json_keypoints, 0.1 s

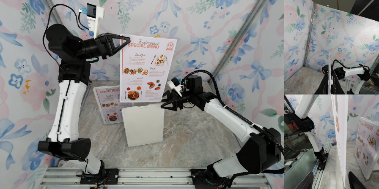R 284 -24 319, -22 97 -8, 91 18 -36, 59. L 346 129 604, 19 -97 15, -95 -15 28, 8. Camera -51 74 797, 63 0 -78, 0 -100 0
{"right": {"points": [310.4, -140.2, 329.2, 247.5, -30.8, 333.6, 319.6, -16.6, 305.0]}, "left": {"points": [322.7, 245.8, 586.8, 332.4, 127.3, 608.3, 359.3, 131.4, 600.4]}}

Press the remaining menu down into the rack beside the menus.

{"right": {"points": [314.2, -142.7, 333.7, 253.6, -31.8, 337.7, 326.6, -19.4, 308.7]}, "left": {"points": [348.6, 249.0, 575.3, 360.0, 130.7, 594.9, 379.1, 133.4, 589.8]}}
